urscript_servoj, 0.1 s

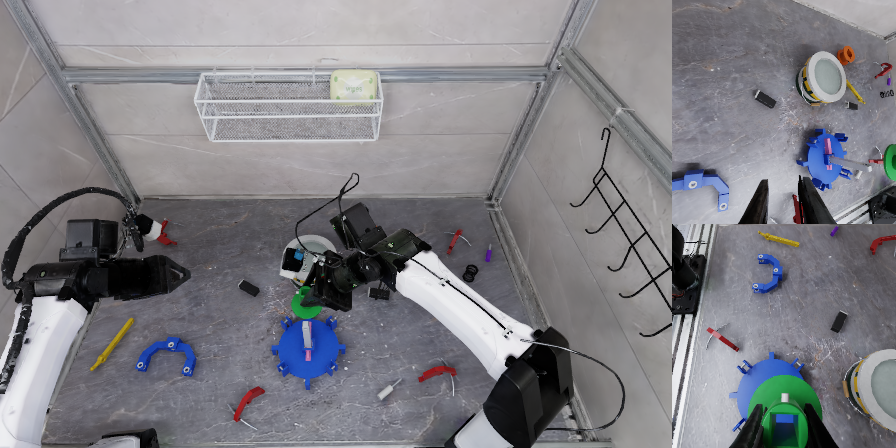R joints 37 90 84 -51 -32 -42, 258 -5 234, 5 69 -72, 100 -5 2, 27. L joints 4 68 71 -58 27 -7, 297 250 246, 52 -43 -74, -9 -89 45, 20. Camera -120 -51 885, 65 -1 -76, -2 -100 0
servoj([0.6481, 1.5698, 1.4623, -0.8888, -0.5517, -0.7307]) # right
rq_move(179) # right
servoj([0.0669, 1.1933, 1.2318, -1.0105, 0.4759, -0.1244]) # left
rq_move(199) # left

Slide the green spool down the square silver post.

servoj([0.6698, 1.5345, 1.3864, -0.8619, -0.5906, -0.7485]) # right
rq_move(208) # right
rq_move(200) # left
